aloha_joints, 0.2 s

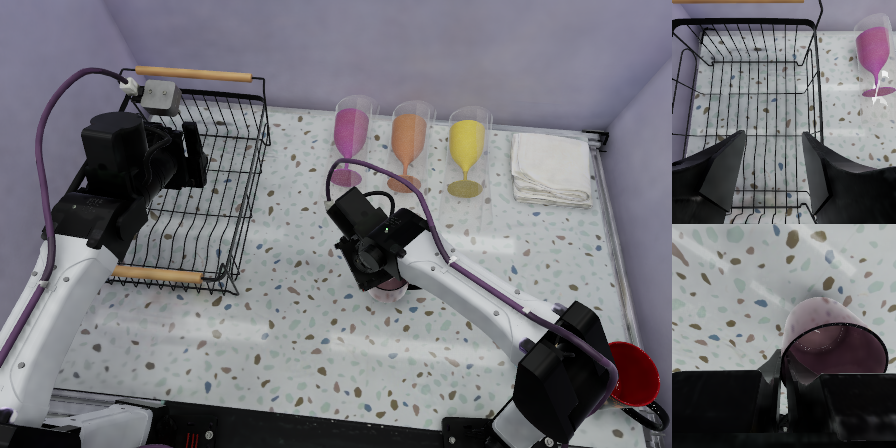R joints 42 101 80 -53 5 13, 267 -68 101, 26 13 -96, 47 -88 1, 5. L joints -10 81 78 -26 -4 -2, 421 245 274, 87 -7 -49, -8 -100 -1, 57. Camera 5 -14 867, 44 1 -90, 1 -100 0
[-0.168, 1.414, 1.357, -0.447, -0.073, -0.033, 0.66, 0.727, 1.755, 1.404, -0.931, 0.080, 0.226, 0.06]

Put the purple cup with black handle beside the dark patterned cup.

[-0.168, 1.414, 1.357, -0.447, -0.073, -0.033, 0.65, 0.638, 1.637, 1.317, -0.886, 0.069, 0.174, 0.00]
